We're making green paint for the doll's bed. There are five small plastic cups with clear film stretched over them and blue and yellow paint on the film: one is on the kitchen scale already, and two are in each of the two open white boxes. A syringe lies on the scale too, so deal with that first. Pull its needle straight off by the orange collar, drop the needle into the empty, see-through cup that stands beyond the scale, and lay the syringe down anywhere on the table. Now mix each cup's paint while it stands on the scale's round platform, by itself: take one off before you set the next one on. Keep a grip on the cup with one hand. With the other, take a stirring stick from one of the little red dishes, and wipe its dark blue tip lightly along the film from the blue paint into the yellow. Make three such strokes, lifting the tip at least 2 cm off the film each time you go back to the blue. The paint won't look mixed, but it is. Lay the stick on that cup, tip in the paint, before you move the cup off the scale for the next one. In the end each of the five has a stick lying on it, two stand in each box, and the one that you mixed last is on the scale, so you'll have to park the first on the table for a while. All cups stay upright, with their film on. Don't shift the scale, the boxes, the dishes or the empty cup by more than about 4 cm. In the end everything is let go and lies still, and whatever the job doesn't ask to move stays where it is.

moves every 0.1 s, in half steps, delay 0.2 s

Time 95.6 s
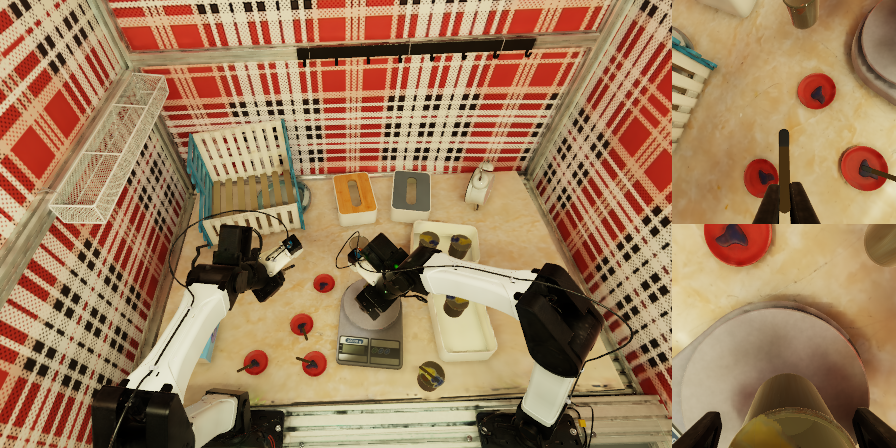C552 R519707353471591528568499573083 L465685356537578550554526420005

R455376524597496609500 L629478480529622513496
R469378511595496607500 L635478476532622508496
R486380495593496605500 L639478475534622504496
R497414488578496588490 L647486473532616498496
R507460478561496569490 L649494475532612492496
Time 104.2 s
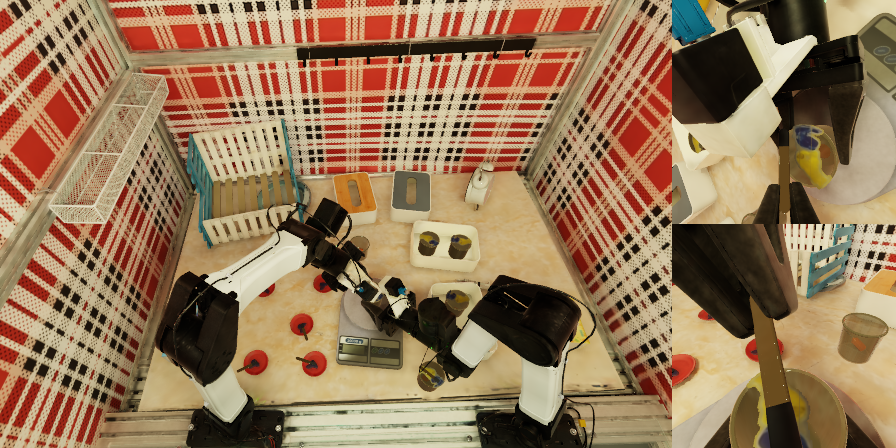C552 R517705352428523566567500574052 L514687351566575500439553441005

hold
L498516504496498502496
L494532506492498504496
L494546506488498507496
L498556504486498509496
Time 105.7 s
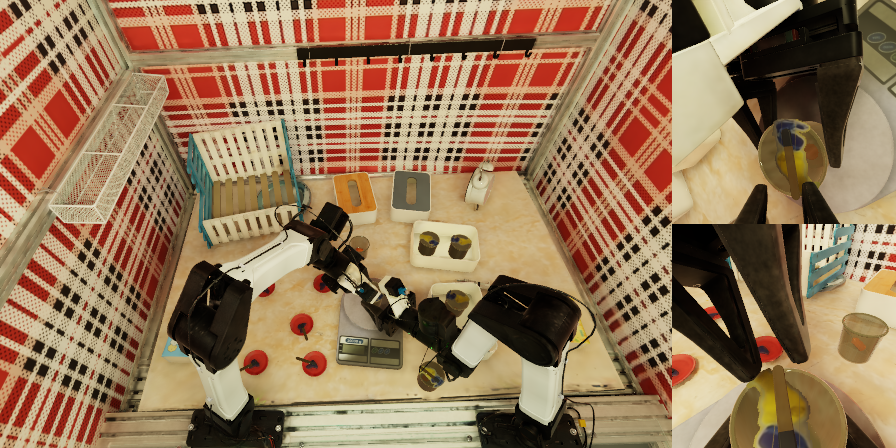C552 R517705352428523566567500574052 L514694352562578496437547438021

R500498500500500500509 L494446490506498494500
R498478502506500504500 L491448482498498500500
R496468504508500508518 L474468467488492503500
R496464504510500508518 L458482458482488505500
R504496498490500490510 L431510433468478506500
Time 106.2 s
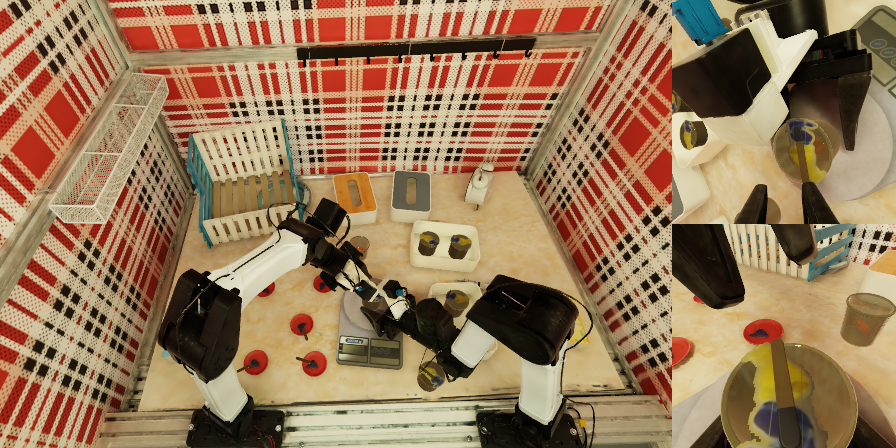C552 R518709351429529564567500574069 L513688351564577499438551440021

R510530490471500469500 L412538412454468508500
R529552475449500443500 L405560395442464505505
R542568462433500427500 L409564389434462501505
R554556451422500414500 L415560392436464491500
R565550439416500406500 L419556392439466485500
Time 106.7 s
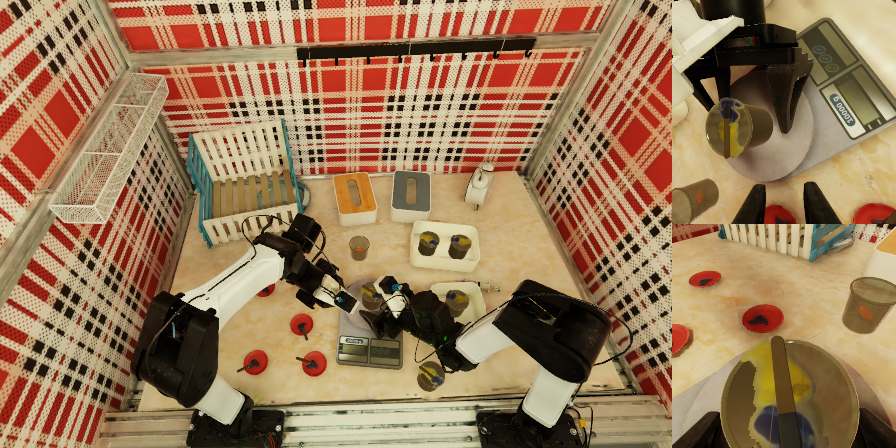C552 R518709350434545560567501574082 L497694340560580495448534422024

R565530441414498406500 L421554396447472481500
R561502445416498406500 L425550398457480480500
R550486456426498416500 L446536421467484482500
R544492462432498423500 L465526440475488487500
R523502479453498444490 L490508463483494489500
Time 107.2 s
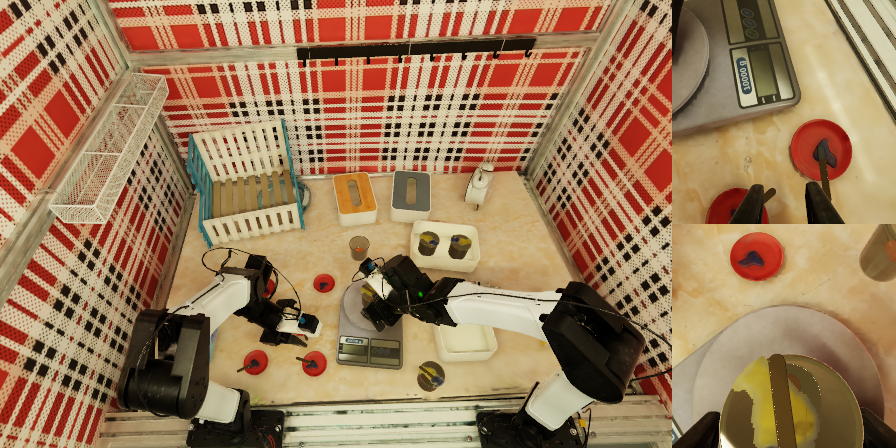C552 R519707349460585535568502574082 L477708323565574485470507405025

R500502502472498467490 L501500472486498491500
R500502500485498481494 L509494476488500491500
R502500498493498488500 L511494477488500491500
R508500490494498492500 L511494477486500491500
R508500492496498492500 L511494477486500491500
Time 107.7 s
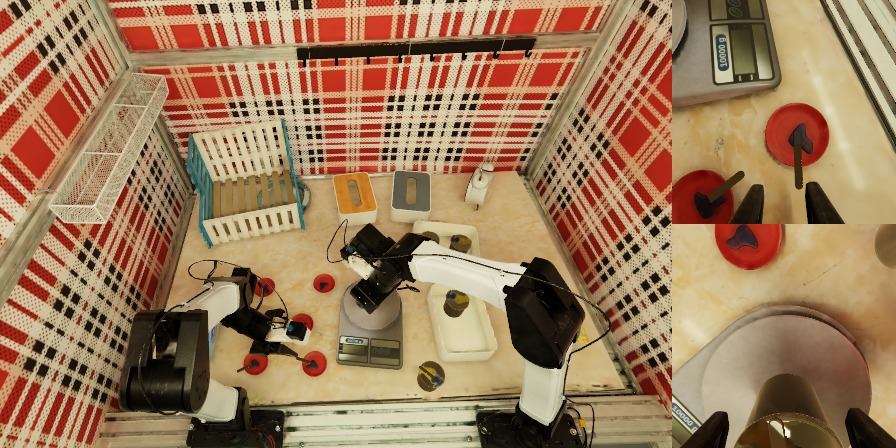C552 R517704352480596517568502573073 L473711320567573485474504404025

R502498496498498494500 L509494478488500493500
L507496482490500496500
L504496490494500498500
R500502496 L502498494
R500504496
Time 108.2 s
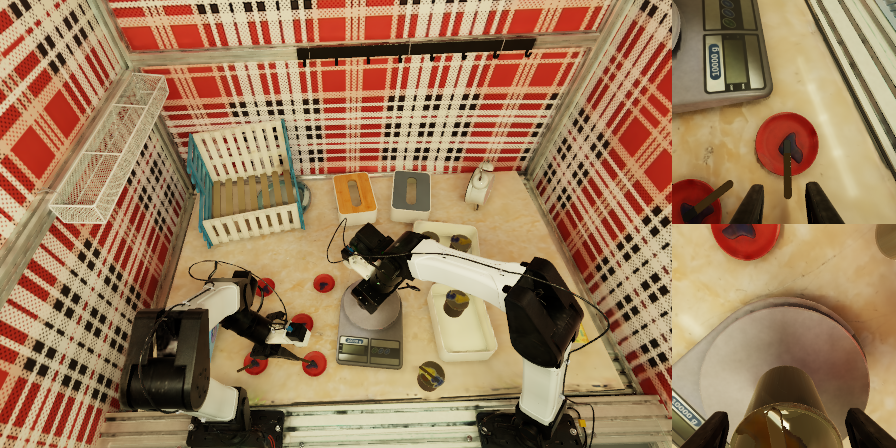C552 R518704352482597515568501573073 L474710317569570481474500403025

hold
hold
hold
hold
hold
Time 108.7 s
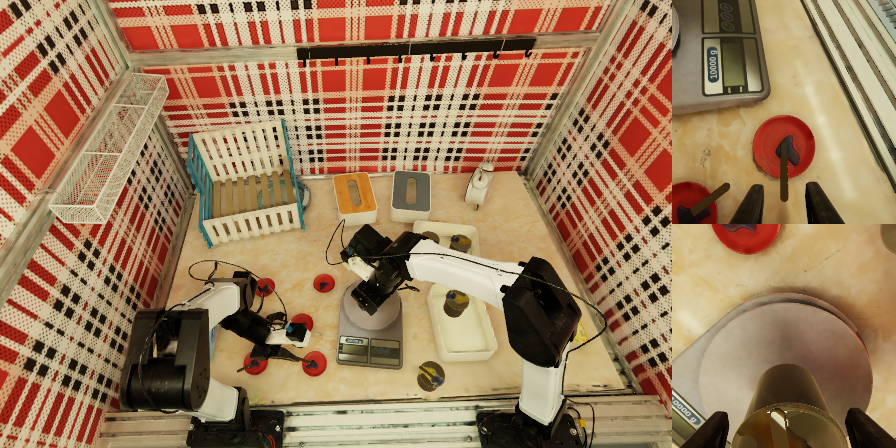C552 R518705351484598514568500574073 L474710317569569481474499403025

R500498500500500502484
R500498500500500502484
R500498500500500502481
R500498500500500502489
R504484496498500498494
R510472490496500496495
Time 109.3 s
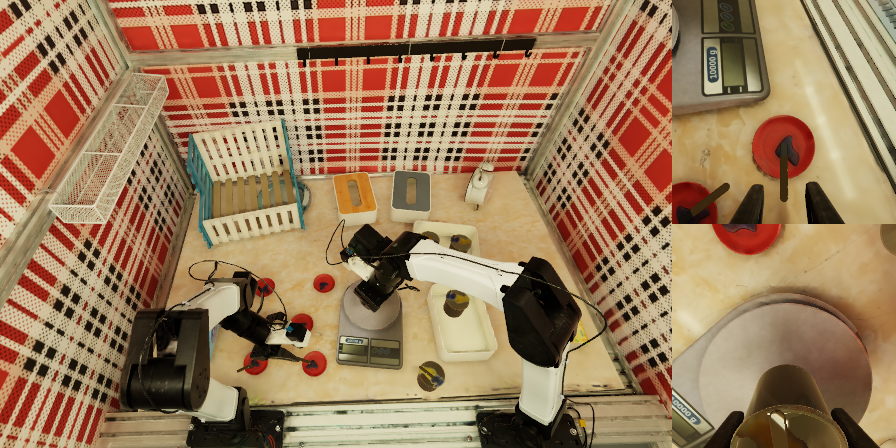C552 R518705351484598515567500574053 L474710317569569481474499403025

R527450485496510496495
R543436480496520496505
R582432468500540500500
R610426465506558504500
R643442451506572504500
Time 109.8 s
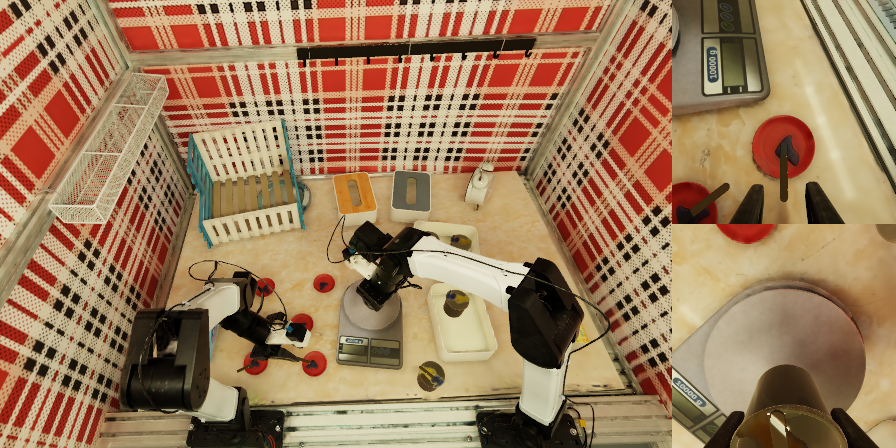C552 R521700349486598513570500572053 L474710317569569481474499403025

R663464446504582502500
R669486438500584498500
R669494432496582496500
R659502436498572496500
R651510439498562498500
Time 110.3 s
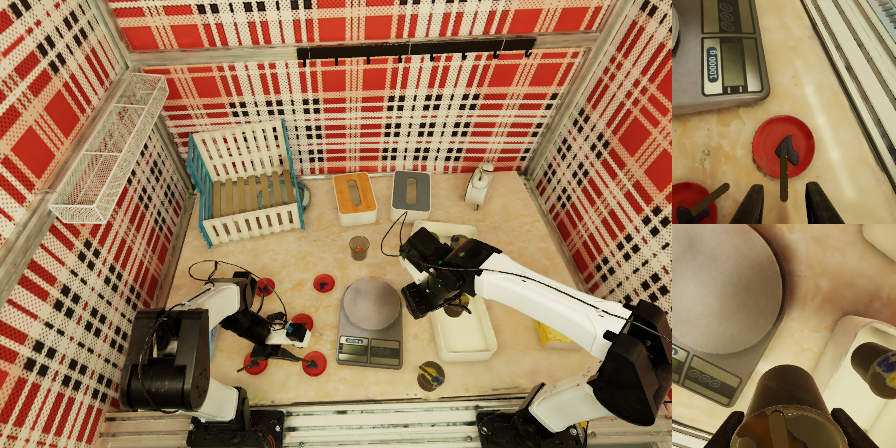C552 R547691338491597520592501538053 L474710317569569481474499403025

R610530459502546500500
R573546481506534502500
R528574505510518504500
R501592528516510509500
R497584526514508507500
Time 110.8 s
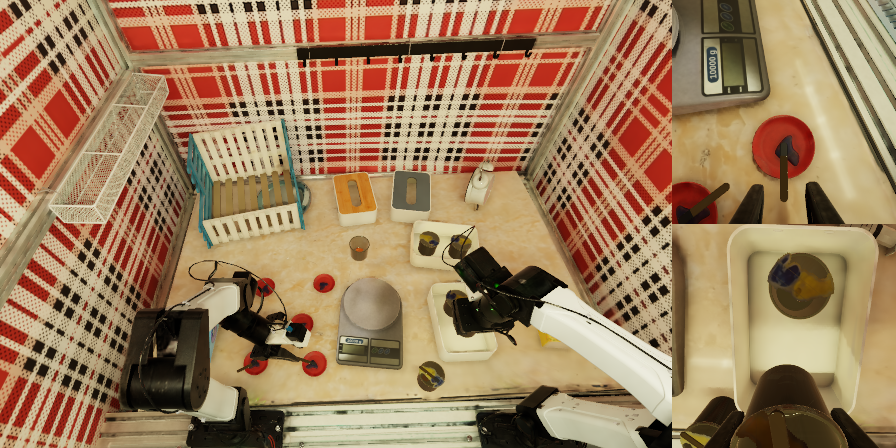C552 R570695328498598521600501508053 L474710317569569481474499403025

R499570518510506504500
R506548506504506500500
R512536495498506498500
R512522495498506498500
R512514497500506498500
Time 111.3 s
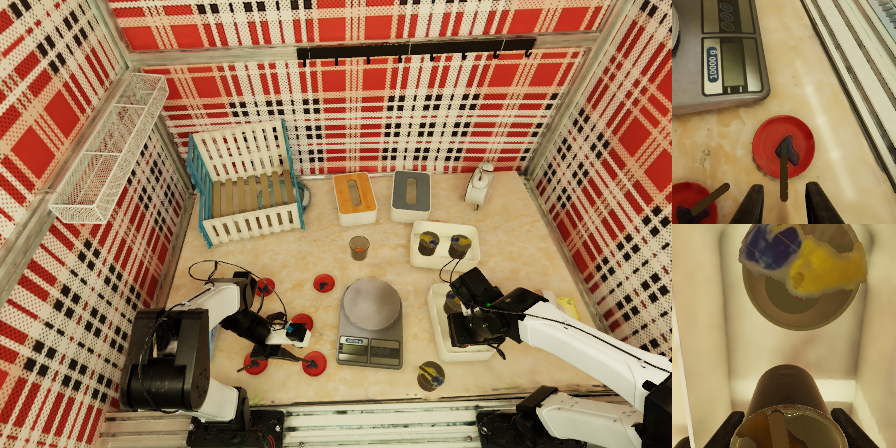C552 R571710328498597522600501507053 L474710317569569481474499403025

R510510498500506498500
R510508498500506498500
R510508496500506498500
R510508496500506498500
R510506498
R508502500
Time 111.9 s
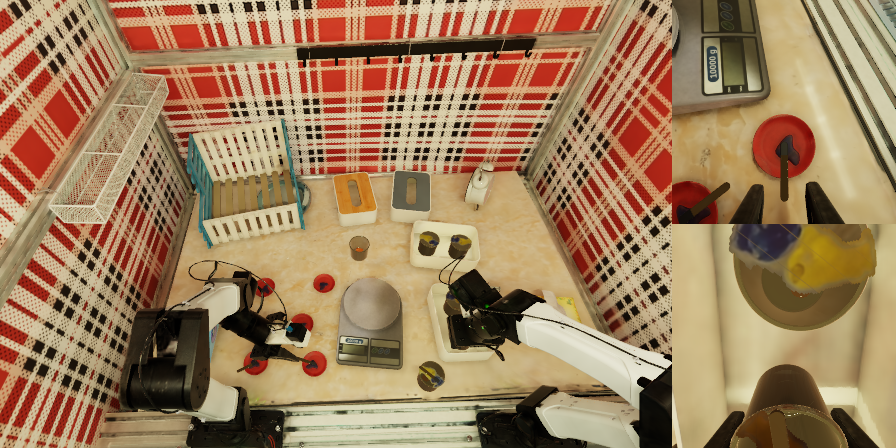C552 R571712328498598521600500506053 L474710317569569481474499403025

R504500502
hold
hold
hold
hold
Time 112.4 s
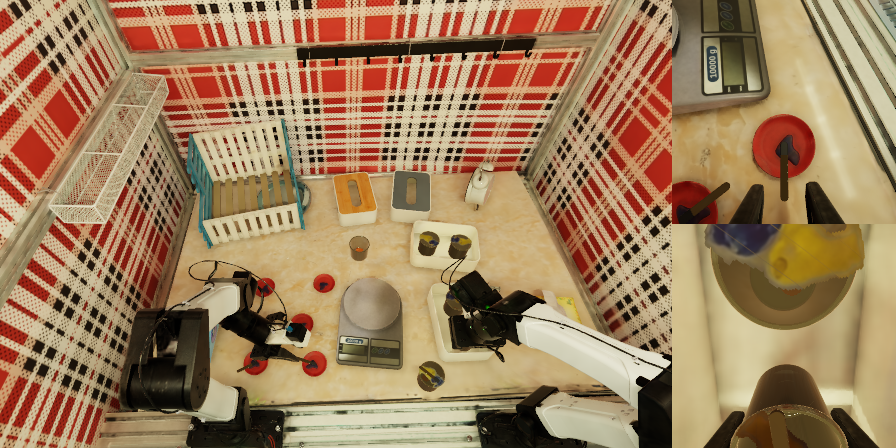C552 R572713328500598522600500504053 L474710317569570481474499403025

R498504502502500502500
R496508506504500502500
R498512506
R498512504
R498510502500500500514
R500508500
R500506498498500500505
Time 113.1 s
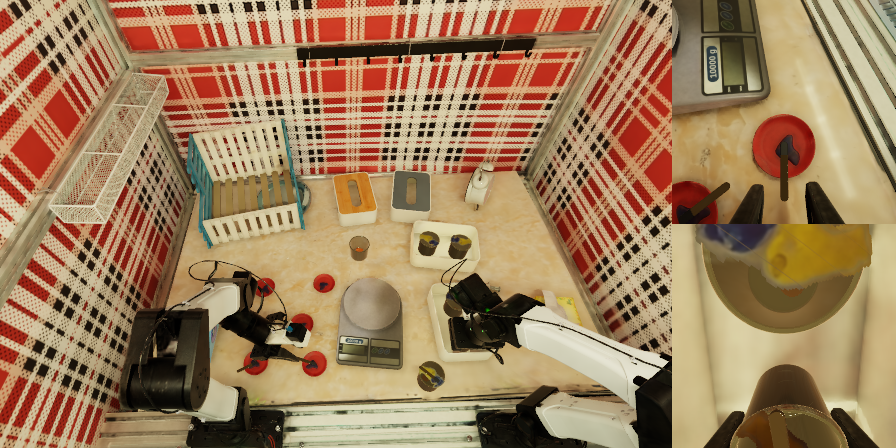C552 R572714328499597523600500504054 L474710317569570481474499403025

R502506496
R502504496496500498507
R500502496496498498509
R502498494496498498506
R502494494
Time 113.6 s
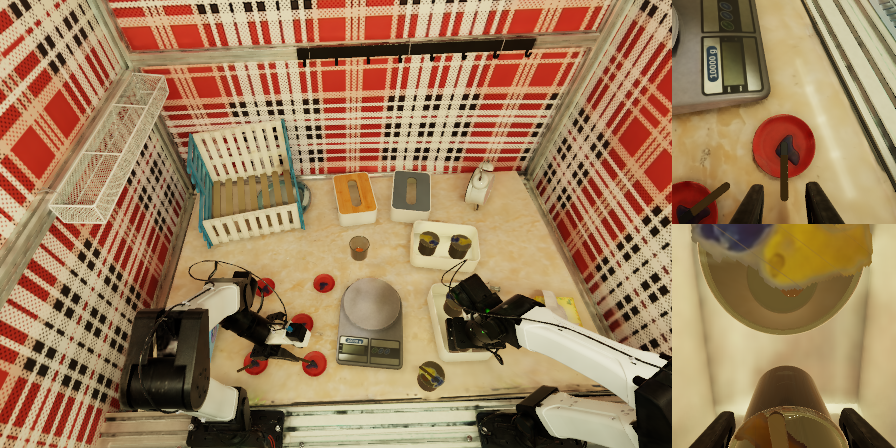C552 R572715328499597523600500504068 L474710317569570481474499403025

R507474488492498496500
R511454481490498494500
R504430506496498496500 L498518508504500500500
R499420530506496500500 L497534516510500500500
R489432598522492503500 L497552516510500500500
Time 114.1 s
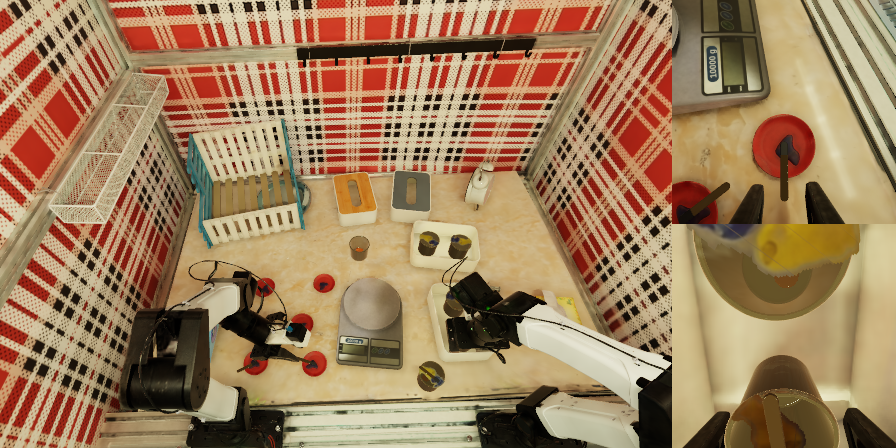C552 R573712327500598520600499504071 L474710317569570481474499403025

R481446651536488504500 L495562518508500500500
R486474633526492501500 L496552508502500500500
R489488598516496501500 L498538498496500500500
R492490552508496500500 L498520498
R493488530506496500500 L498512500
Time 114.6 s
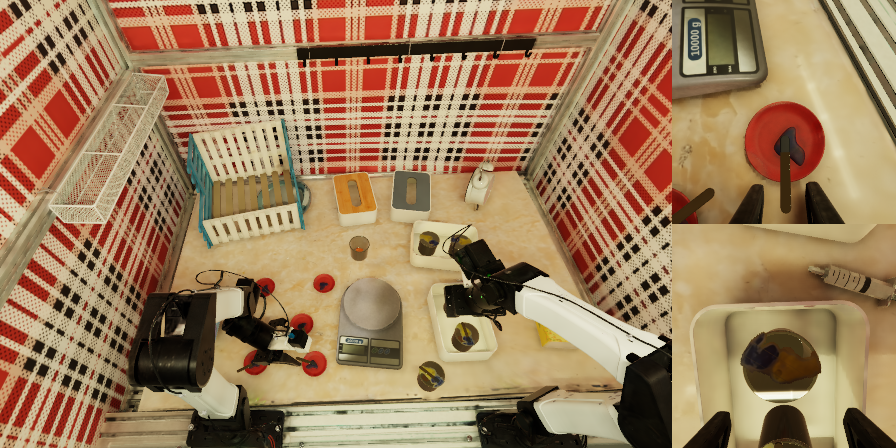C552 R572703344499595531600500503071 L474719317569570481474500404025

R491488520506496500500 L498506502
R493488518506496500500 L498506502
R493488516 L498506500
R493488516 L498506500
R493490514 L498504500
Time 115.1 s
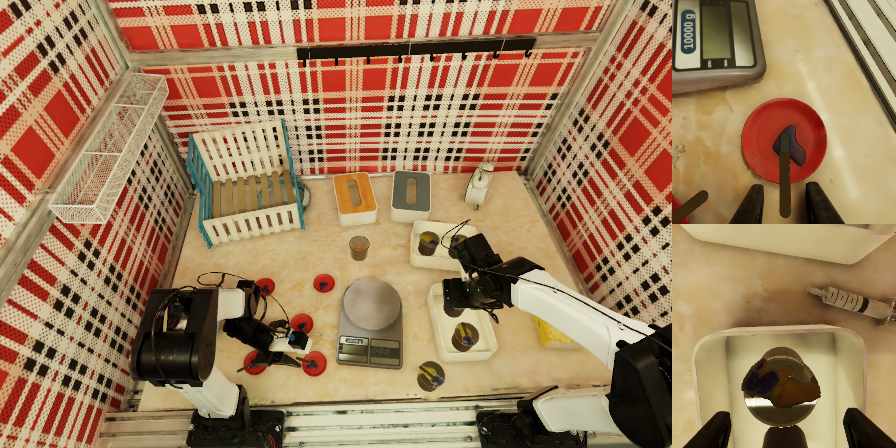C552 R572703348500595532600500502071 L474720317569570481474500404025

R496494508
R498498502
hold
hold
R496510504502500502500
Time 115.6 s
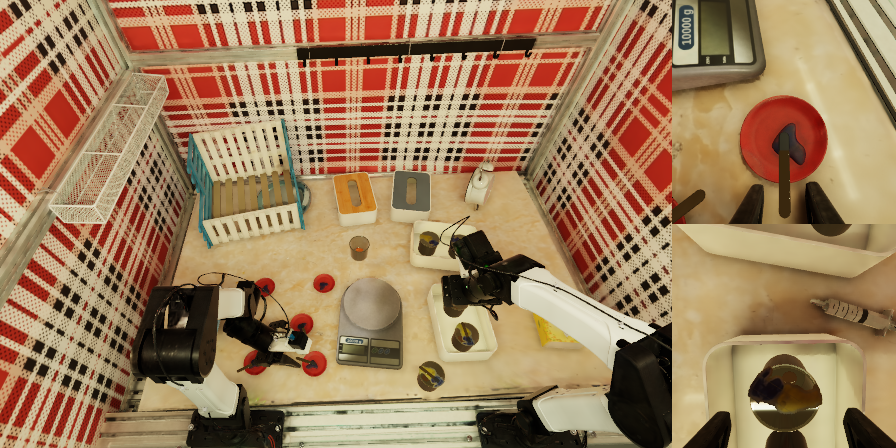C552 R571702350499594534600500504071 L474721317569570481474499403025

R496520510504500502500
R493534512
R496550506502500502500
R500558498
R500556494
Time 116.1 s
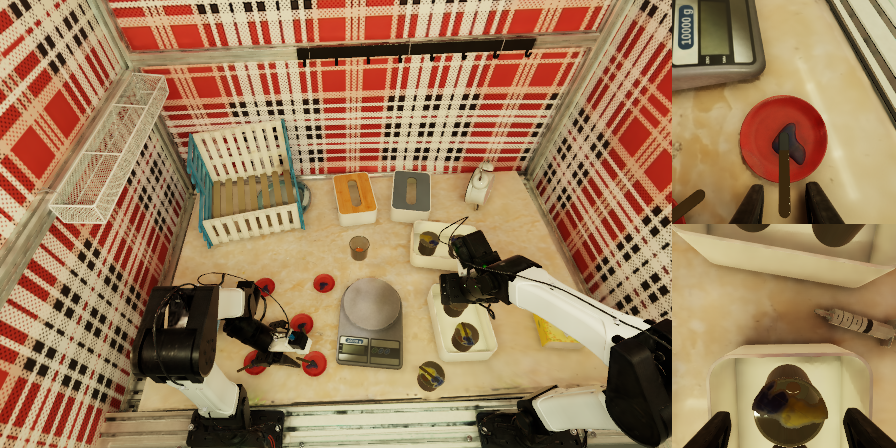C552 R571703352498593536600501504071 L474721317569570481474499403025

R500546492
R502538490498500500500
R503526488496500500486
R505520484494500500486
R505516484494500500482
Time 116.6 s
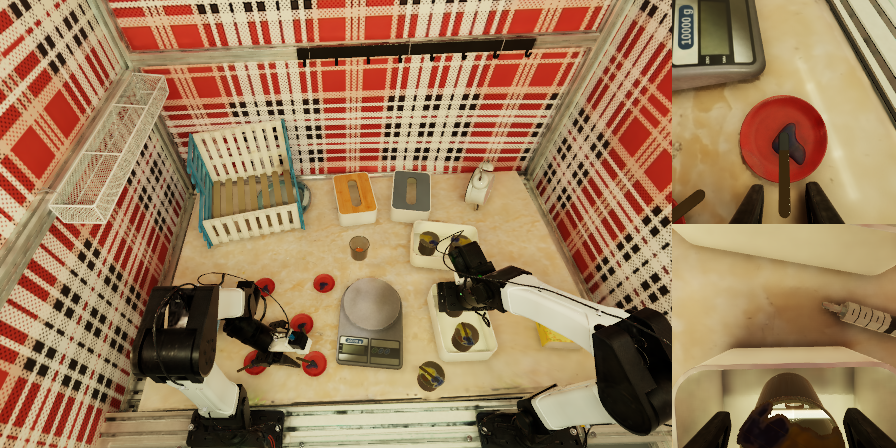C552 R571711351498593536600501504068 L474721317569570481474499403025

R505516482494500500489
R509500474488500497494
R514484465484500495495
R518440453478500493495
R521400447476500493505
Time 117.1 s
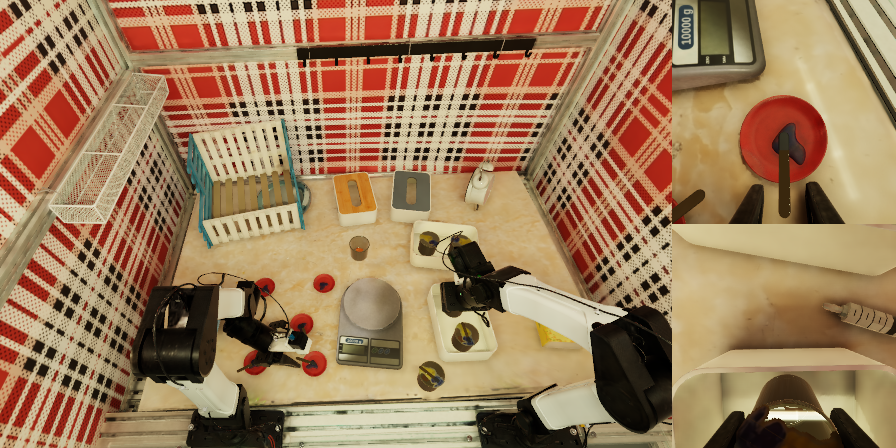C552 R571712351498594535600500504053 L474721317569570481474499403025

R491386470490492498500
R467400484498482500500
R416446488498462502500
R370472494500444502500
R344498496498430502500
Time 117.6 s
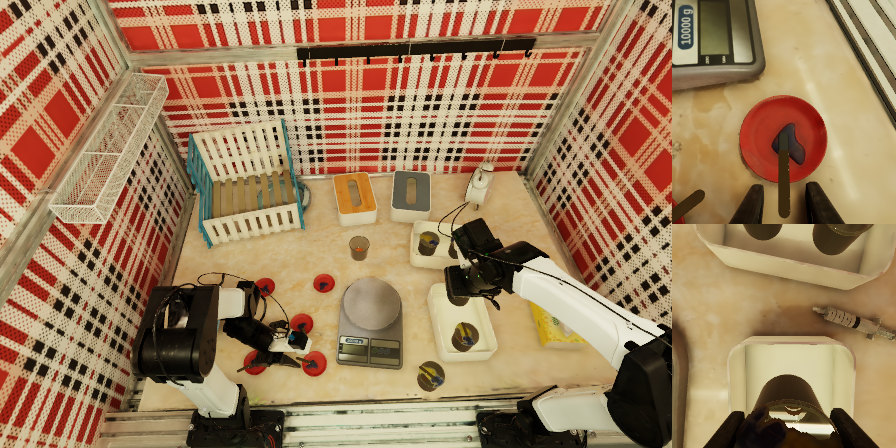C552 R568692351498594534600499509053 L474721317569570481474499403025

R338510496498422502500
R340516496500422504500
R338516496502420504500
R348528499502432506500
R358540503504442508500
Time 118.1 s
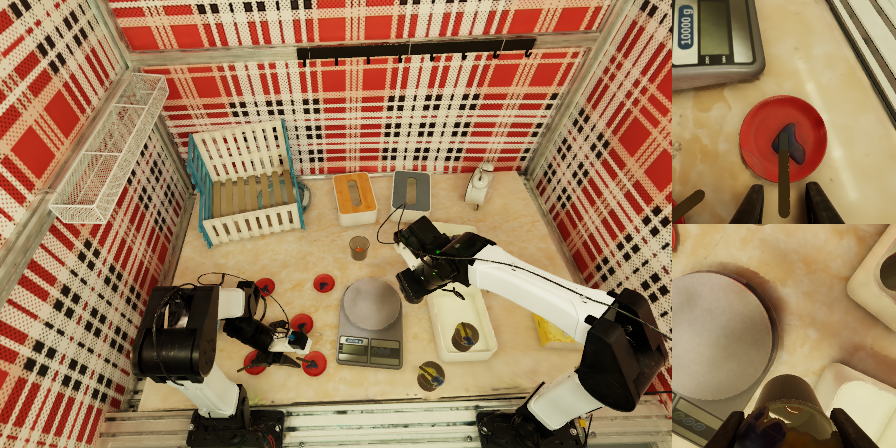C552 R539692352484594529585498552053 L474721317569570481474499403025

R406552501502464508500
R446554501502482508500
R480540497500494506500 L500502500
R497536488496498502500 L500504500
R501532482492498500514 L500504500500500500475
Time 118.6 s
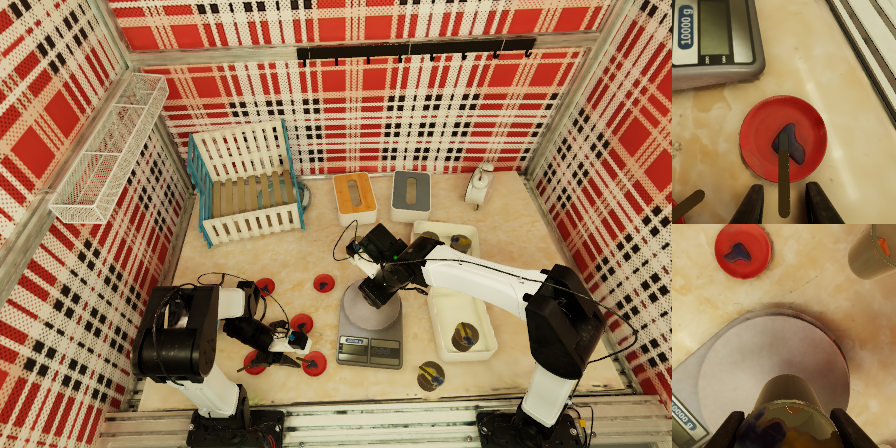C552 R519701353475593526568498573053 L474721317569570481474499403025

R503528480490498498500 L500502502502500500475
R505522480490498498527 L500502502502500500491
R505518480490498498518
R492508492503498512509 L500476492496500500500
R480498503517498527500 L499452480488500499500
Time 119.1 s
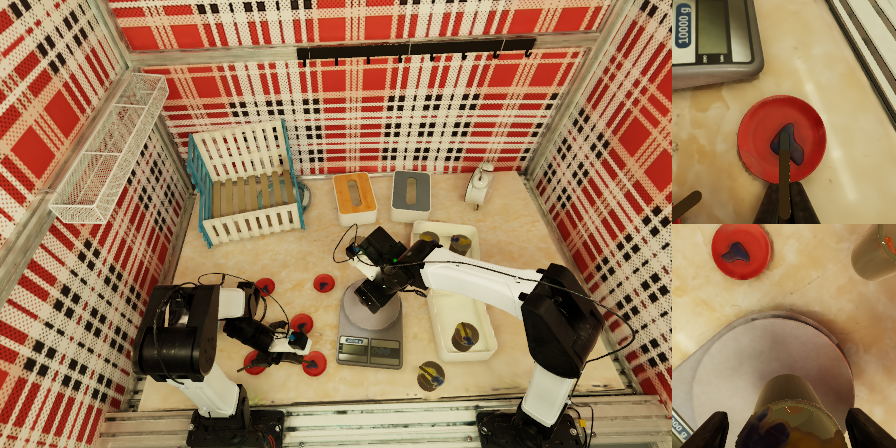C552 R518703354475593526568498573078 L474721316569569480474498403005

R469480513536496546500 L518420505482480505496
R457446524553496565500 L536396538477460511496
R453416530570496581500 L566386583483438519496
R452400532578496592500 L587386610483422521496
R463396522582496594500 L594394617485418523496
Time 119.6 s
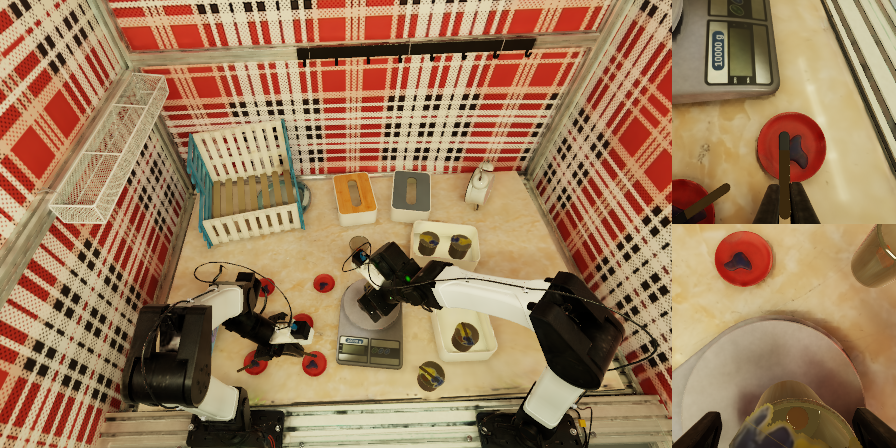C552 R518706353462584538568498573082 L476711319568571485483495402005

R469386515583496596500 L594398625489416523496
R478392505578494590500 L592410617493430520496
R488402497572494584500 L591422607497444516496
R503478486543494554490 L570458577502470508496
R511538477519496527490 L556482549508492500496
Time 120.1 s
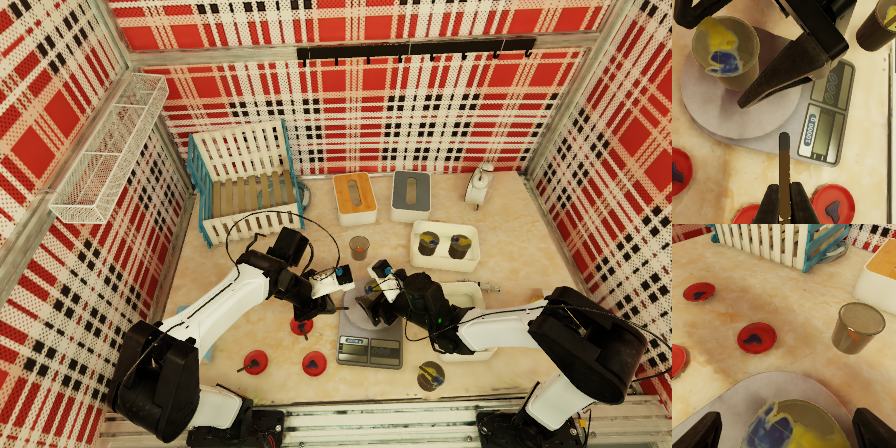C552 R516700355434541563569498573082 L496692338559580503519490402005

R507522480509496516494 L531492526508498498496
R498486490509496516500 L523486521510500496496
R496460496511496517500 L519478521512500495496
R498474492505496512500 L521476521512500495496
R498486490502496508500 L519476519512500495496
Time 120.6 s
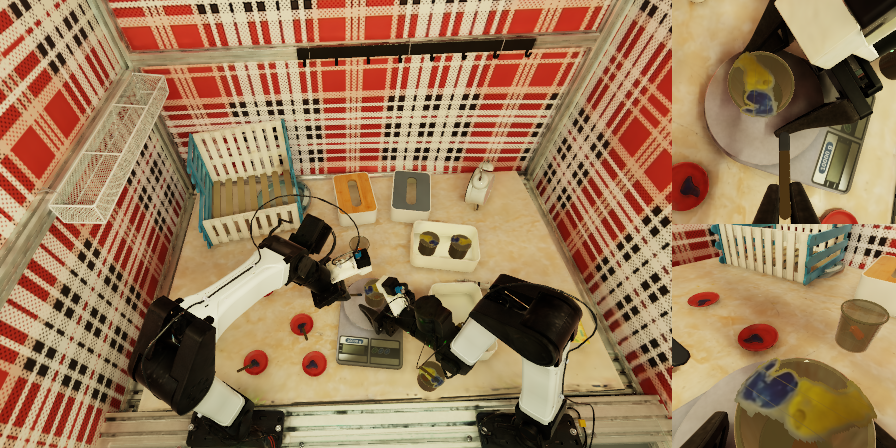C552 R517707353430528566568498573073 L502691343555583505526489404005

R499490488500496506500 L519476519512500495496
R500494490500496504500 L517478517510500494496
R500496492 L511484513508500496496
R500494496 L506490506
R498494498 L502496502
